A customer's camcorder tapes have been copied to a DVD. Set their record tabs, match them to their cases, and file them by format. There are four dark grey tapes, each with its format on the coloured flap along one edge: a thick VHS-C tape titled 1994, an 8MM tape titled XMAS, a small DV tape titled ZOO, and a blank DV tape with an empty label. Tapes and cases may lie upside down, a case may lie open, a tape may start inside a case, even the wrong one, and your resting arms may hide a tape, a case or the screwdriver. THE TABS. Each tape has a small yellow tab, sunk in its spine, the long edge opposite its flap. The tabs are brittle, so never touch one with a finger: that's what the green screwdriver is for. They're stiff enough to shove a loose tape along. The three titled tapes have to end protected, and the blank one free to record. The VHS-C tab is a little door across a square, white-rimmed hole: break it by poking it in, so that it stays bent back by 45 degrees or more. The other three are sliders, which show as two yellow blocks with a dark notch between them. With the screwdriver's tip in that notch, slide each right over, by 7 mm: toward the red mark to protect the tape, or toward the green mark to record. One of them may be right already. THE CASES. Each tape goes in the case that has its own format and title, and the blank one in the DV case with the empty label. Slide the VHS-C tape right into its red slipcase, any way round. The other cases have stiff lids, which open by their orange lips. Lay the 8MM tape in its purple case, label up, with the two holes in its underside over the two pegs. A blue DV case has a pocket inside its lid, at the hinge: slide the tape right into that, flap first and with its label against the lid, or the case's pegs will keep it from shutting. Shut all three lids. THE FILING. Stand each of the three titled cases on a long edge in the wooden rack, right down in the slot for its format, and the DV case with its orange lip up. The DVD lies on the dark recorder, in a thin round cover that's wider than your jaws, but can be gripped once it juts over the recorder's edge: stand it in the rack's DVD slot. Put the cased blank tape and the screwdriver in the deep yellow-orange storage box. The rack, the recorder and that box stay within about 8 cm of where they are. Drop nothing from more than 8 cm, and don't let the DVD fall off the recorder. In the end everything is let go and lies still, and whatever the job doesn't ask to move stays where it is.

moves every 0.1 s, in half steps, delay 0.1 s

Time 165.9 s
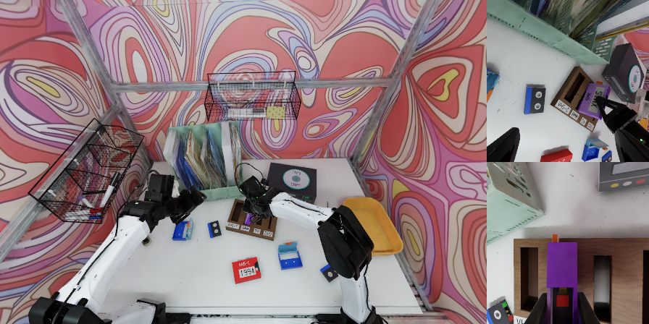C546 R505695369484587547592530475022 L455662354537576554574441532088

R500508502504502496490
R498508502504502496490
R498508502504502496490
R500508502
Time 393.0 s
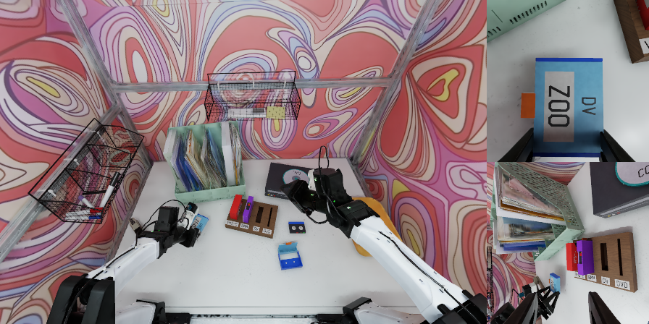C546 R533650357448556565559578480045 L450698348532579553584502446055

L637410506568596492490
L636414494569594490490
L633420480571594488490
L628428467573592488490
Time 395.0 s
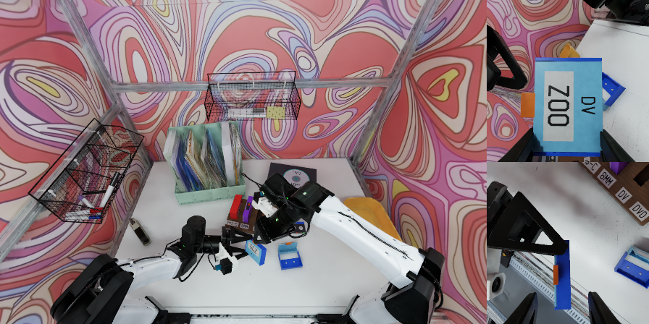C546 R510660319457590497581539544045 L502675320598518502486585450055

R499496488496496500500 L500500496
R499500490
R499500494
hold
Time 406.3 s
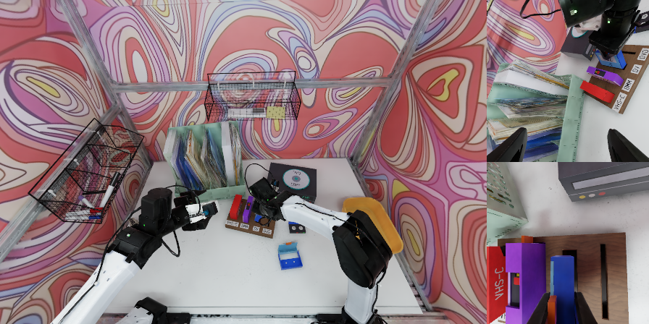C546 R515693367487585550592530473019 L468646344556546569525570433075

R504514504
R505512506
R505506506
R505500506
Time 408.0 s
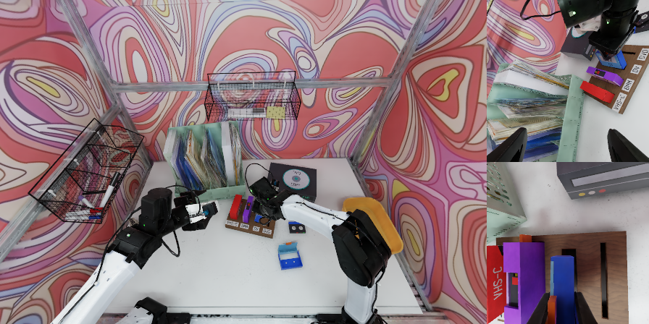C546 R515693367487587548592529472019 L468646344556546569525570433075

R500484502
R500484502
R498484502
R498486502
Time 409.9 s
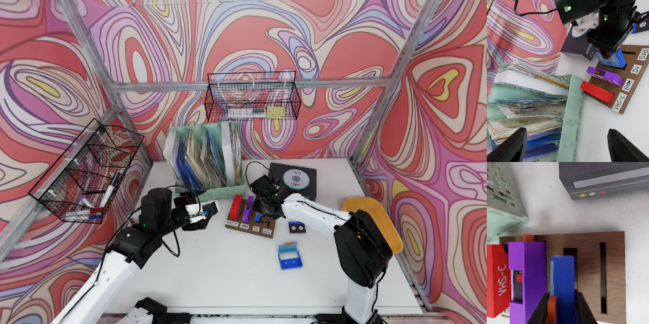C546 R515691367486587548591530473019 L468646344556546569525570433075

hold
R500508500
R500514502
R500520502
R502520500
R504528498
R504534496
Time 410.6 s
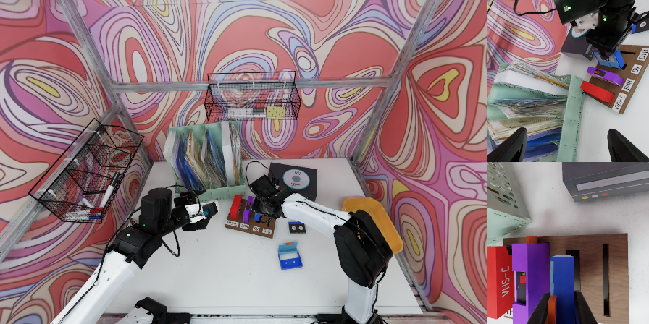C546 R514691368485586549591531473019 L468646344556546569525570433075

R504532496
R504528496
R504524498
R504524496
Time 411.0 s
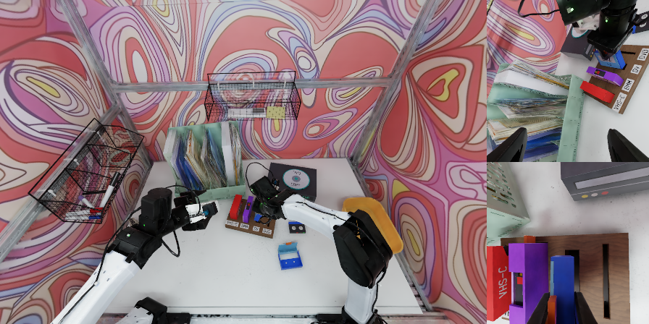C546 R514692367485586549591532473019 L468646344556546569525570433075

R504522496
R504520498
R502516500
R502514500
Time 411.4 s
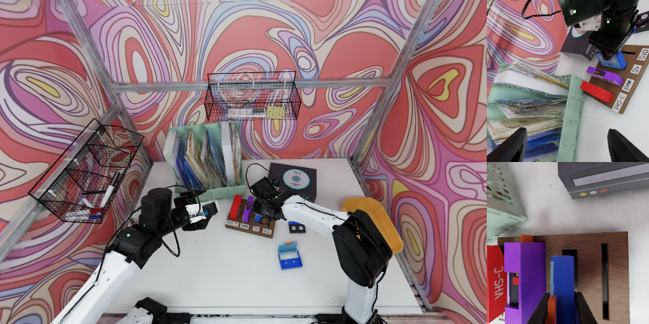C546 R514693367485586549591531473019 L468646344556546569525570433075

R502510498
R502504498
hold
hold
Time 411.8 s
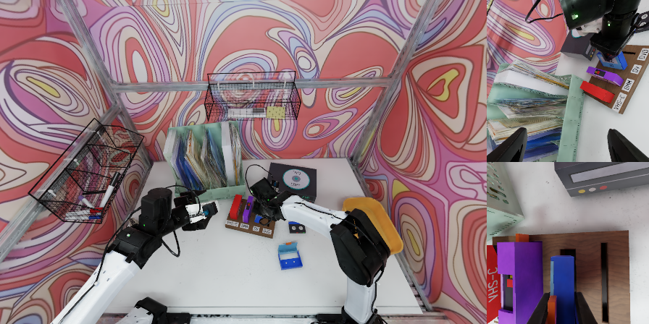C546 R515695367486587548591530473019 L468646344556546569525570433075

R502502504
R505504508
R505504514
R503504516
R501498512
R503494508
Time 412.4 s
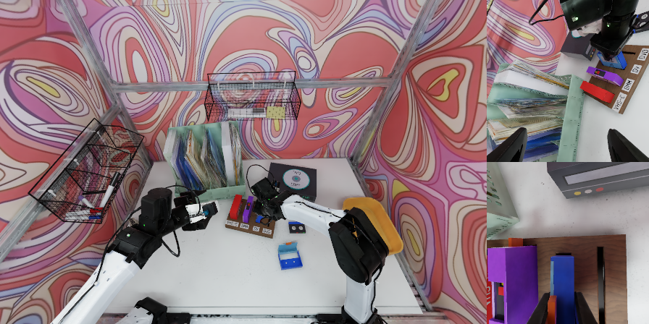C546 R516696368486587547592529472019 L468646344556546569525570433075

R506492503
R508492503
R508490503
R508492501
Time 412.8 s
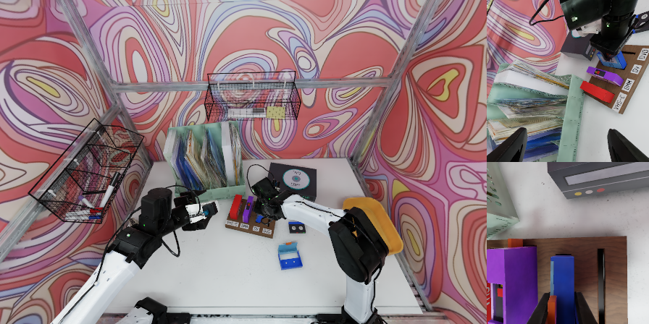C546 R516697368486587547592529473019 L468646344556546569525570433075

R508490501
R508492501
R508492501
R508492501
R508492501
R506490501
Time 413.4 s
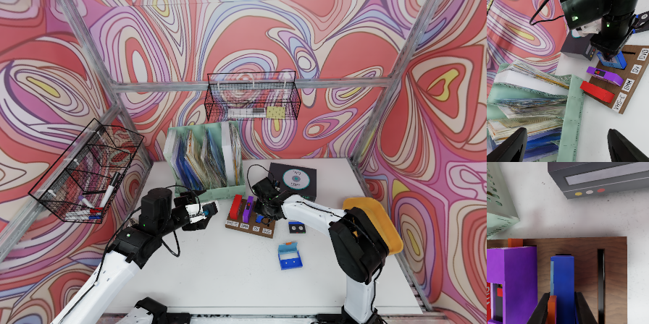C546 R516697368485587547592530474019 L468646344556546569525570433075

R506492501
R506492501
R506492501
R506492501
R506492501
R504492502
R502492502
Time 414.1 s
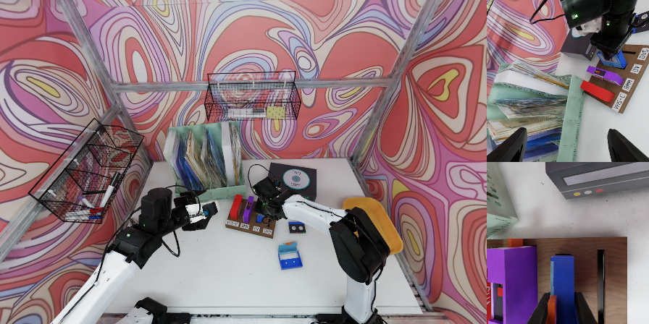C546 R517696368485587547591530473019 L468646344556546569525570433075

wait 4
R498504500
R496508498502500498490
R496510498
R498514498506502497490
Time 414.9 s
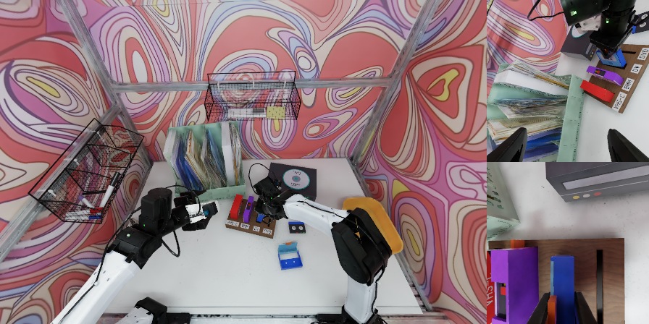C546 R517695369485587548591530473019 L468646344556546569525570433075

R498514498
R498514500
R498510500
R498510500
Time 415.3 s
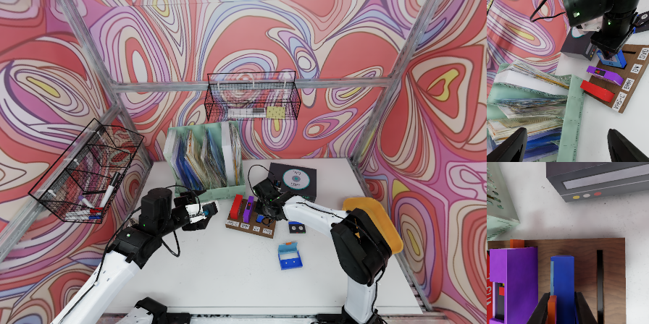C546 R517696368486586549591530473019 L468646344556546569525570433075

R500510500
R500510500
R500508500
R500506500
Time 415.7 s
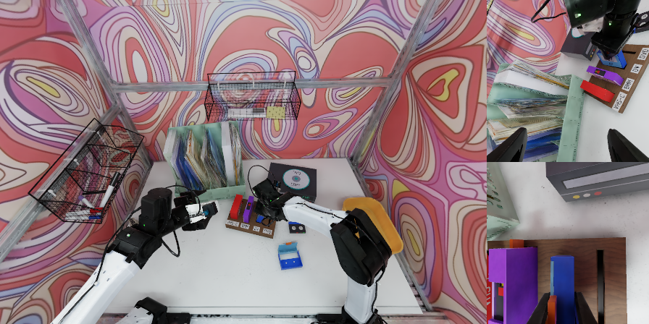C546 R517696368486586550591530473019 L468646344556546569525570433075

R500506500
R500504500
R500504502
R500504500
R500504502
R500504500
R500504500
R500504500
R500504502
R500504500
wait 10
R498504502497500488490
R492506503494500478490
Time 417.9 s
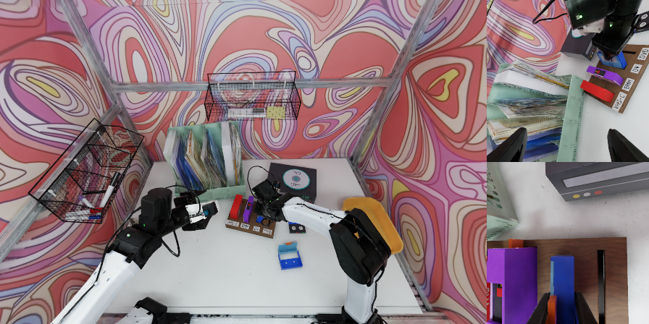C546 R516697368487586550592530473019 L468646344556546569525570433075

R492506503494500478490
R492510499494500474490
R492510495491500471490
R494508495492500477490
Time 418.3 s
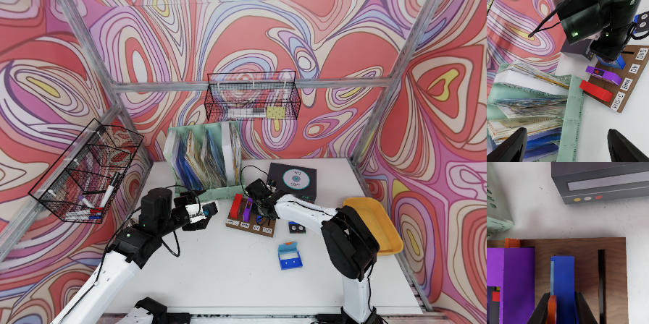C546 R515698370498587549595518473019 L468646344556546569525570433075

R495508492494500482490
R495502492499502486490
R493500491499502484490
R493502491498500482490
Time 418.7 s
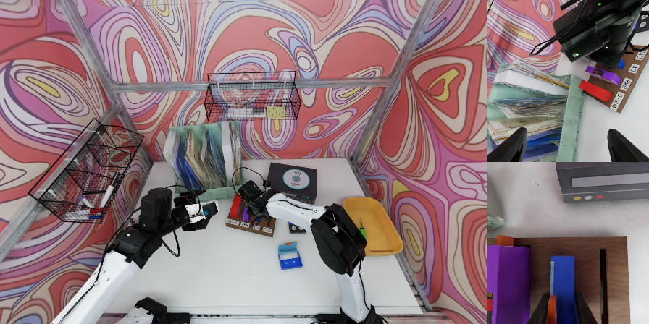C546 R514700370507587549596507473019 L468646344556546569525570433075

R495504490503500486490
R495506488505500492490
R497506488
R497506490
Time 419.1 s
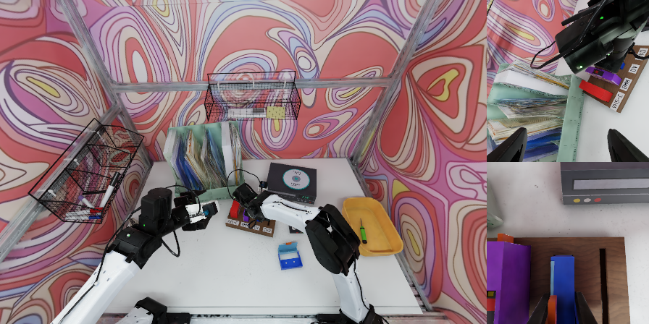C546 R514700370514585552596501473019 L468646344556546569525570433075

R499508490
R499508490
R499508490
R499508490
R499508490
R499508490
R499508490496500502514
R499508492496500502512
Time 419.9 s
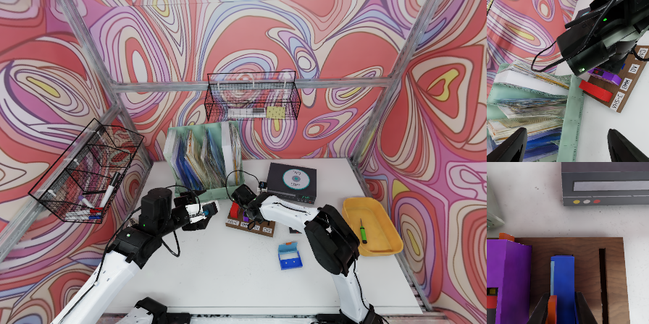C546 R514700369515584553596500472019 L468646344556546569525570433075

R499508490496500502511
R493504493
R493500493
R491500493
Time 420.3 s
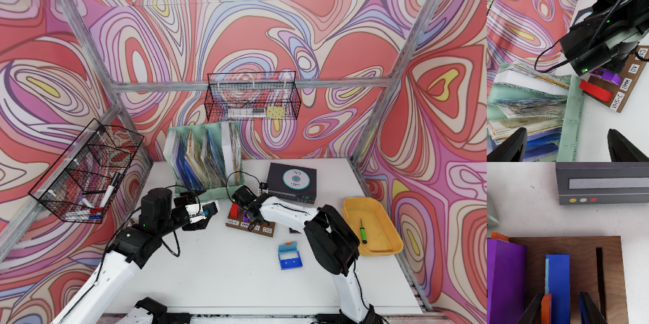C546 R514701369516583553596500471030 L468646344556546569525570433075

R492500495
R494500495
R493482491
R495466486
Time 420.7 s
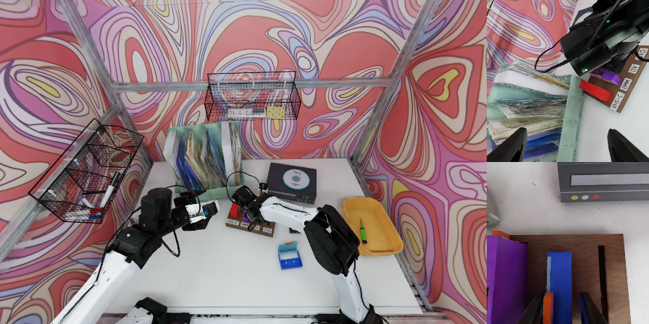C546 R514702368515584551596500472030 L468646344556546569525570433075

R496440482
R497412484
R515390493504496502500
R536378499504494500500
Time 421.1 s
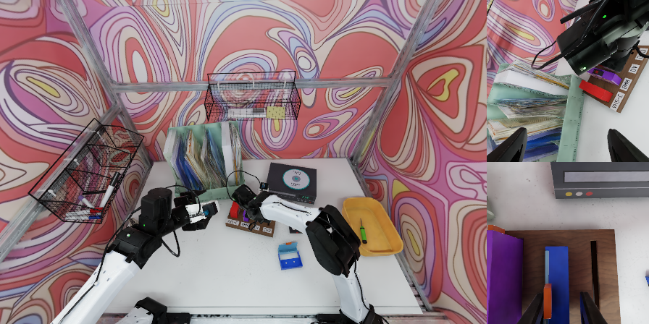C546 R515698367516586549596498471030 L468646344556546569525570433075

R566370502502490496500
R591368504499488492500
R616390498489482489500
R626410491479476488500
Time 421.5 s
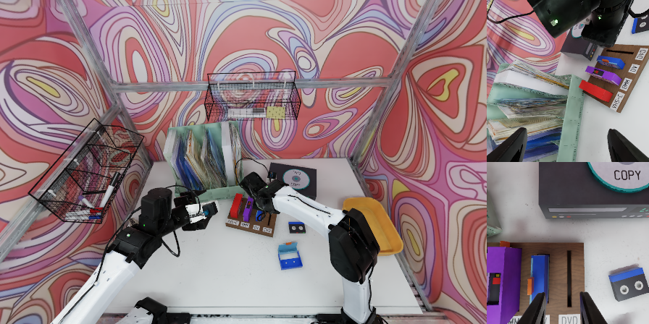C546 R527680368516586549596497473030 L468646344556546569525570433075

R613486480459472494500
R594552472444468499500
R573598460435468510500
R560626449427466518500
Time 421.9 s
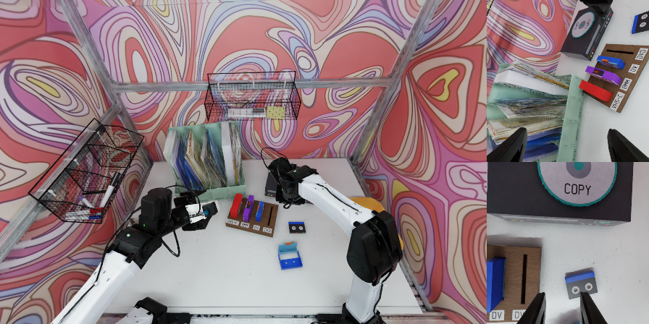C546 R544679367515593535598492480030 L468646344556546569525570433075

R543620444434470522500
R530596447446474527500
R507550461468480521500
R492518477483484516500
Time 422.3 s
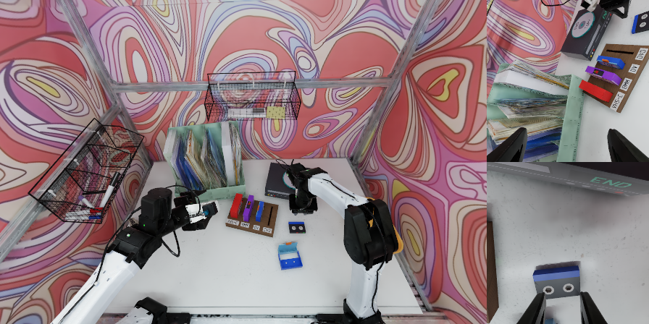C546 R555698361503600503600497491030 L468646344556546569525570433075

R487502485491488509500
R489502487495490506500
R493502489494492505500
R495502490494494503500
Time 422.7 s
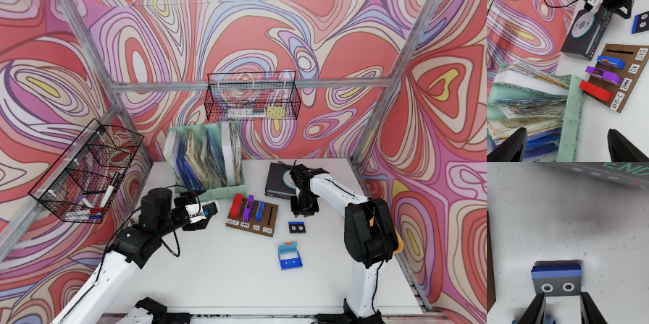C546 R554698360500600502600500494030 L468646344556546569525570433075

R497502490496496500500
R497502492
R498500496
hold
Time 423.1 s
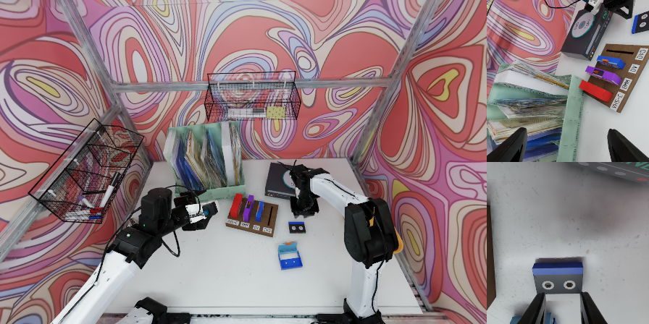C546 R554698359499600501600501495030 L468646344556546569525570433075

hold
hold
hold
hold
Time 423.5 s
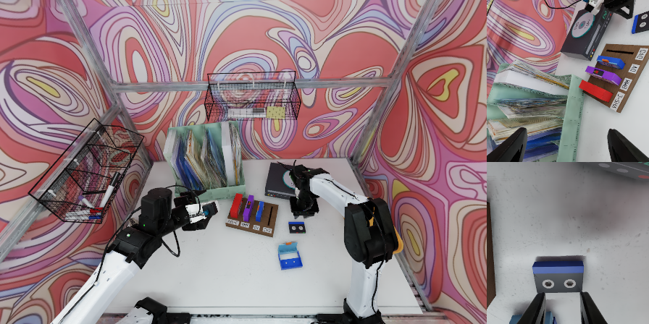C546 R554698359499600500600501496030 L468646344556546569525570433075

hold
hold
R502500502500500500540
R502500502500500500540
R502500502500500500540
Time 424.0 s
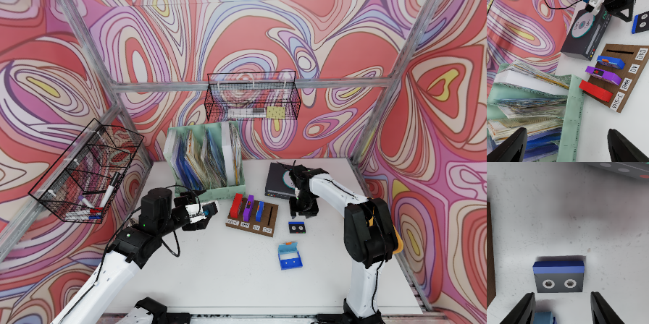C546 R554699359499600500600501496070 L468646344556546569525570433075

R502500502500500500521
R500498502500500500510
R500498502
hold
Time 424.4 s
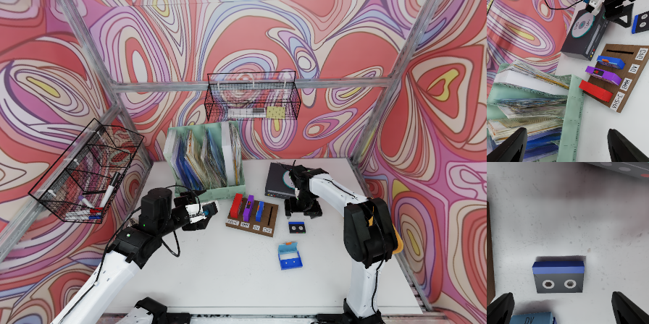C546 R554699359500600500600500496089 L468646344556546569525570433075

hold
R500498504
R500498504
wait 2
R492520499502498500500
R485542493500496500500
R483562491
R483574489
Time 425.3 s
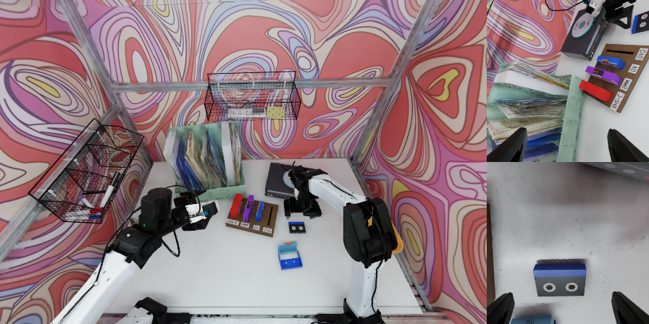C546 R553702358500600499600500497089 L468646344556546569525570433075

R490564495
R492550501
R494530503
R494518501
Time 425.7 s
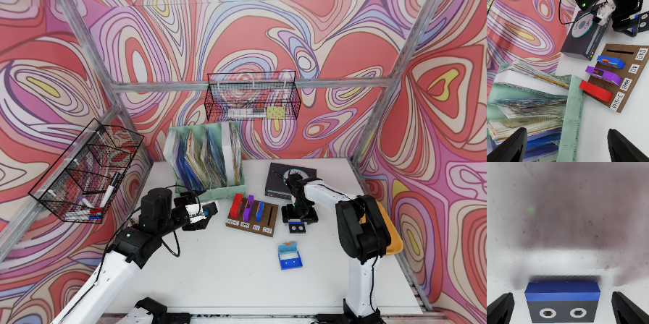C546 R552710358500600499600500498089 L468646344556546569525570433075

R496512498
R495512494
R497512492
R497512490
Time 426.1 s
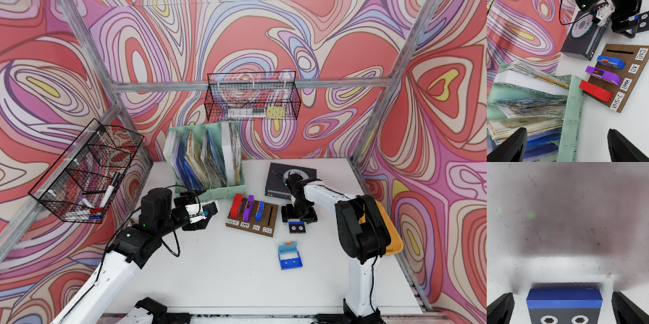C546 R551711359499600500600501498089 L468646344556546569525570433075

R497510492
R498504496
hold
hold
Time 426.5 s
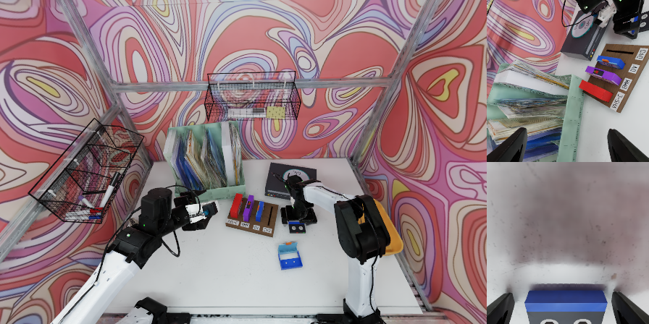C546 R551712358500600500600500498089 L468646344556546569525570433075

hold
hold
R500500500500500500460
R500500500500500500460
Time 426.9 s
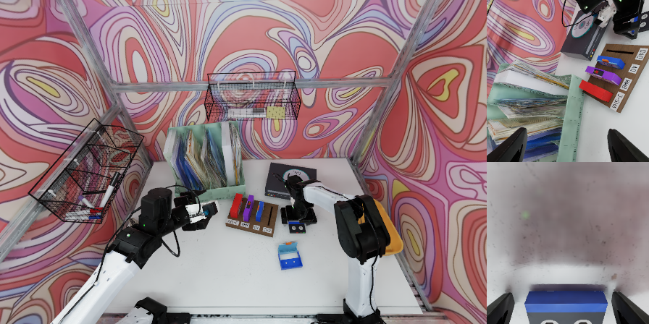C546 R551712358500600500600500498080 L468646344556546569525570433075

R500500498500500500460
R500500500500500502460
R500500500500500502460
R500500500500500502460
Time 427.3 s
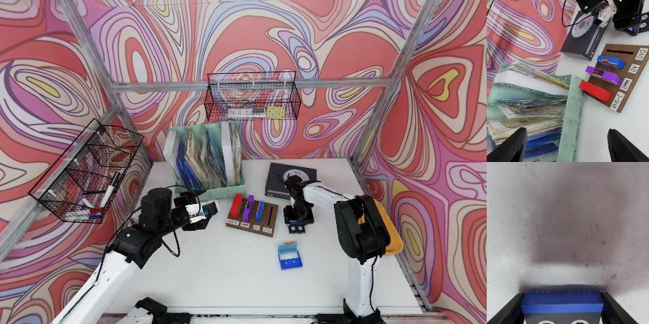C546 R551712358500600500600500498066 L468646344556546569525570433075

hold
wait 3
R500484498 L517506515492490501514
R500468498 L537510531484482501514
R486446499501504506490 L565518551478466502508
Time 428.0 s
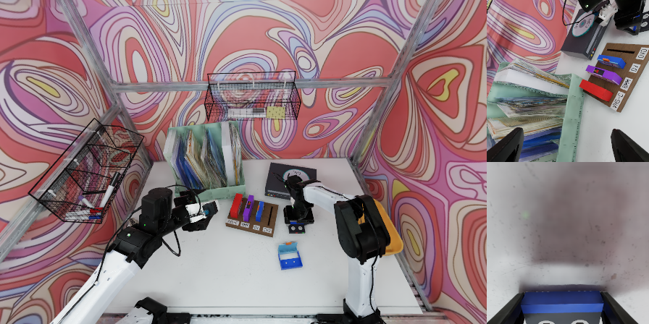C546 R551712358500600500600500498066 L469646345555547569526569433084

R474424496499508512490 L578522563474452502500
R446400497500520524490 L583532559478442502500
R421384493503528536490 L579526551486436501500
R400370481498536544490 L561514535496440500500
